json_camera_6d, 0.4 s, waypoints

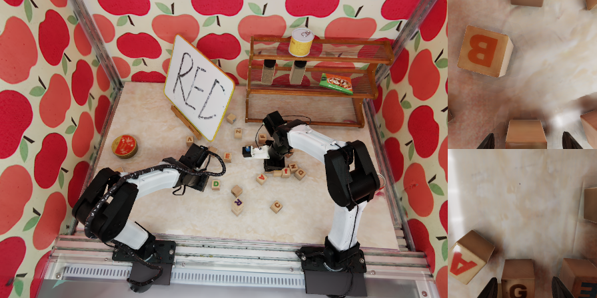R 164 55 1022, -18 46 87, 4 -88 47, 48. L -98 113 1011, 14 19 97, 92 33 -20, 55. Camera 955, -1 -51 -86
{"right": {"position": [0.164, 0.055, 1.022], "rotation": [-0.983, -0.122, -0.137, 0.043, -0.880, 0.473], "gripper": 0.048}, "left": {"position": [-0.098, 0.113, 1.011], "rotation": [0.356, -0.925, 0.133, 0.924, 0.327, -0.199], "gripper": 0.055}}

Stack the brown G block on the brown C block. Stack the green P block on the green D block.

{"right": {"position": [0.166, 0.070, 1.035], "rotation": [-0.985, -0.125, -0.116, 0.051, -0.864, 0.502], "gripper": 0.048}, "left": {"position": [-0.099, 0.120, 1.015], "rotation": [0.373, -0.916, 0.149, 0.917, 0.340, -0.209], "gripper": 0.055}}
